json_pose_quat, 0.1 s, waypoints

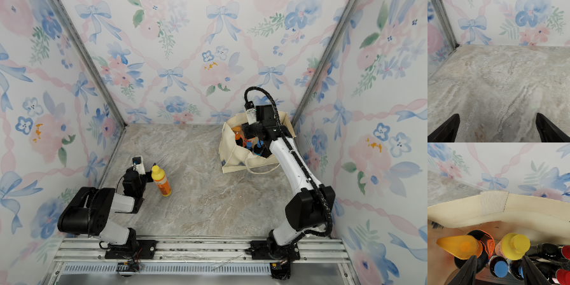R 457 -205 294, 76 18 -62, 32 -94 13, 49. L 362 311 93, 95 10 -29, 10 -99 -2, 92. Camera -126 -41 889, 63 0 -78, 0 -100 1
{"right": {"position": [0.457, -0.205, 0.294], "rotation": [0.012, -0.882, -0.178, -0.436], "gripper": 0.049}, "left": {"position": [0.362, 0.311, 0.093], "rotation": [0.037, -0.801, -0.034, -0.597], "gripper": 0.092}}

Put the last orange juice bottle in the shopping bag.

{"right": {"position": [0.422, -0.160, 0.318], "rotation": [0.017, -0.873, -0.211, -0.439]}, "left": {"position": [0.362, 0.311, 0.094]}}
